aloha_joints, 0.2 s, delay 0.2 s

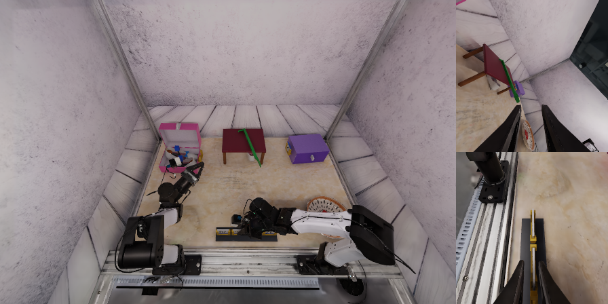R joints 62 83 38 -6 -20 -21, 124 36 73, 0 69 -72, 100 -1 0, 22. L joints 2 79 20 74 41 -79, 343 205 252, 74 -64 19, -38 -16 91, 29. Camera -139 71 902, 65 2 -76, 0 -100 -2
[0.034, 1.374, 0.346, 1.296, 0.722, -1.379, 0.31, 1.079, 1.450, 0.671, -0.097, -0.343, -0.369, 0.23]

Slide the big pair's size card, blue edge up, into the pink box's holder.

[0.034, 1.374, 0.346, 1.296, 0.722, -1.379, 0.31, 1.077, 1.471, 0.638, -0.016, -0.348, -0.367, 0.23]
